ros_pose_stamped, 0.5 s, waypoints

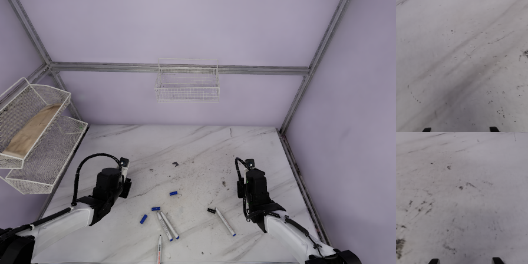R 364 -276 105, 81 -10 -57, -1 -99 15, 37. L 378 246 84, 78 6 -62, -15 -95 -29, 37. Camera -43 -49 823, 68 -3 -73, -1 -100 2
right_pose: {position: {x: 0.3639, y: -0.2757, z: 0.1053}, orientation: {x: 0.886, y: 0.030, z: 0.457, w: 0.069}}
right_gripper: {position: 0.0369}
left_pose: {position: {x: 0.3784, y: 0.2458, z: 0.0840}, orientation: {x: -0.890, y: 0.133, z: -0.424, w: 0.098}}
left_gripper: {position: 0.0371}

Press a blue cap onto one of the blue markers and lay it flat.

right_pose: {position: {x: 0.2824, y: -0.2217, z: 0.1101}, orientation: {x: 0.965, y: 0.198, z: 0.167, w: 0.027}}
right_gripper: {position: 0.0364}
left_pose: {position: {x: 0.3588, y: 0.1472, z: 0.0802}, orientation: {x: -0.892, y: 0.393, z: -0.214, w: 0.059}}
left_gripper: {position: 0.0360}
